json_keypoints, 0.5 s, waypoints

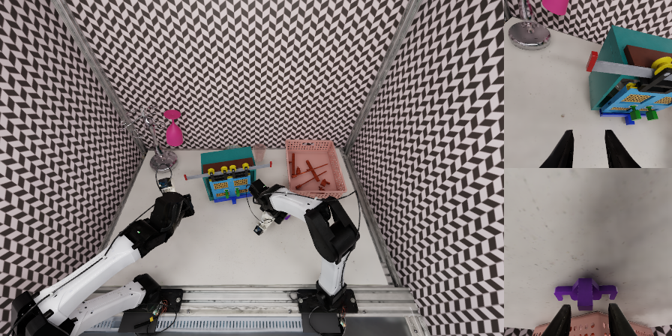R 316 -152 41, 28 -24 -93, 68 73 1, 36. L 295 204 207, 87 0 -50, 15 -96 25, 29. Camera -119 -55 878, 64 1 -77, 0 -100 -1
{"right": {"points": [281.9, -122.8, 152.8, 296.9, -172.3, 41.0, 334.6, -131.4, 41.8]}, "left": {"points": [190.7, 203.2, 267.3, 298.2, 180.6, 213.2, 291.0, 227.0, 201.2]}}

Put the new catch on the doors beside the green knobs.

{"right": {"points": [284.8, -128.8, 131.3, 299.3, -179.0, 19.6, 337.6, -138.0, 20.3]}, "left": {"points": [190.7, 203.0, 267.3, 298.2, 180.0, 213.2, 290.9, 227.0, 201.1]}}
